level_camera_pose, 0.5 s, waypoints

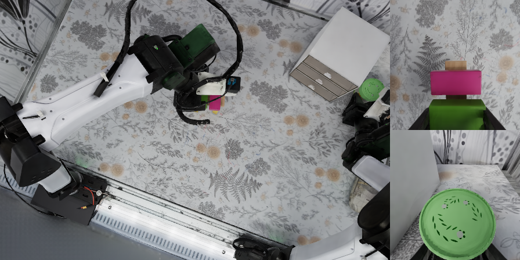R 510 751 210, 28 39 88, 95 1 -31, 52. L 13 632 186, 35 94 -2, -9 1 -100, 60. Camera 768, 0 99 15, 100 0 0
R627688302528539588595501469052 L503658297535594498491501400060

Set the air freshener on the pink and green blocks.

R627678302529537588595500469038 L503661297534594497491500400047
